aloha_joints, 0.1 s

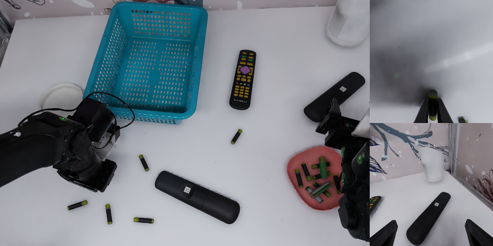R joints 0 87 13 65 15 7, 365 -343 127, 96 -23 -16, -25 -96 -10, 87. L joints -20 94 49 -46 0 -1, 233 215 13, -2 1 -100, -34 -94 0, 9. Camera 10 -15 724, 47 4 -88, 3 -100 -3
[-0.349, 1.633, 0.861, -0.806, 0.003, -0.021, 0.11, 0.003, 1.510, 0.220, 1.141, 0.259, 0.126, 1.00]

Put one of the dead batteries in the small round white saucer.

[-0.344, 1.559, 0.896, -0.908, 0.009, -0.016, 0.00, 0.003, 1.510, 0.220, 1.141, 0.259, 0.126, 1.00]
